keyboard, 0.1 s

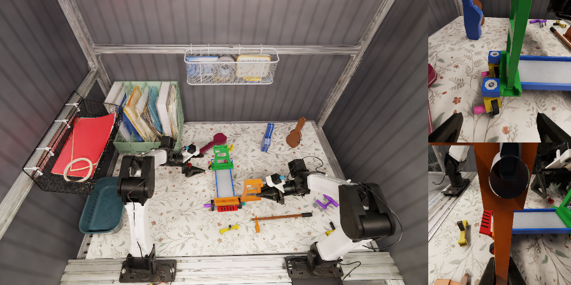R 182 777 359, -96 27 -6, -6 0 100, 10. L -62 820 531, 94 34 10, 10 0 -99, 79. Camera 894, 0 78 63, 100 0 0

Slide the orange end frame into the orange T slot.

R> x10 L> f2 w1
